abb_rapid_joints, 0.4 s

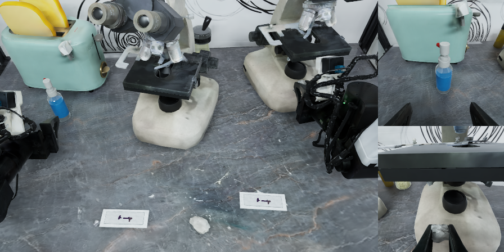R joints -2 115 32 75 -12 0, 458 -275 92, 97 20 -12, 19 -98 -2, 23. L joints 8 105 18 74 12 3, 393 327 76, 97 -7 -23, -7 -100 1, 72. Camera -59 3 553, 66 -1 -75, -4 -100 -2
T_ROB_R: MoveAbsJ [-1.7,115.1,32.3,75.0,-12.0,0.3], vmax, fine, tool0;
T_ROB_R: g_MoveTo 22.6;
T_ROB_L: MoveAbsJ [8.4,105.3,17.9,73.8,12.2,3.2], vmax, fine, tool0;
T_ROB_L: g_MoveTo 71.8;

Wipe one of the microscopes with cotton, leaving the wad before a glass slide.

T_ROB_R: MoveAbsJ [-9.0,94.8,24.5,61.7,-26.2,-6.2], vmax, fine, tool0;
T_ROB_R: g_MoveTo 15.3;
T_ROB_L: g_MoveTo 71.6;
